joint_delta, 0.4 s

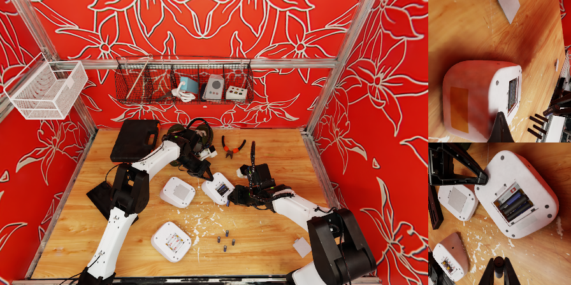R joints 19 87 45 -13 -30 24, 307 -113 86, 30 62 -72, 17 -78 -60, 9. L joints -27 145 126 -63 44 5, 407 -34 66, -22 -68 -70, -50 -54 68, 0. Camera -110 -45 873, 67 0 -75, 0 -100 0

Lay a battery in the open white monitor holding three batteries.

R517605678340550675491 L500513491503471500500
